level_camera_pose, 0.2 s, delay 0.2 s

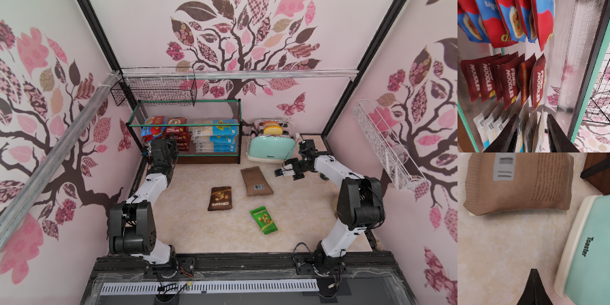R 276 790 520, -39 87 30, -25 -41 87, 0. L -274 632 606, -6 22 97, -2 -98 22, 33. Camera 883, -1 77 64, 100 1 0
R569698380461587530475459587000 L432658401494522597498402522033

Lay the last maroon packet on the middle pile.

R569698380461587530475459588000 L431658401494522597498402522034
